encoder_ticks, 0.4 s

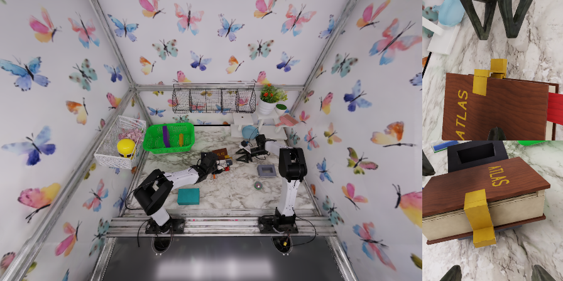R joints 4 123 84 -43 -62 -71, 401 -130 87, 1 89 -46, 98 -10 -16, 57. L joints -44 95 51 10 -2 43, 330 -5 123, 62 -54 -57, -77 -27 -59, 0. Camera -124 59 888, 64 0 -77, 0 -100 0
2093,3445,3001,1558,1347,1244,57,1549,3131,2628,2157,2020,2536,0

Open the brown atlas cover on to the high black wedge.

2100,3413,2977,1565,1365,1157,52,1545,3137,2641,2162,2009,2528,0
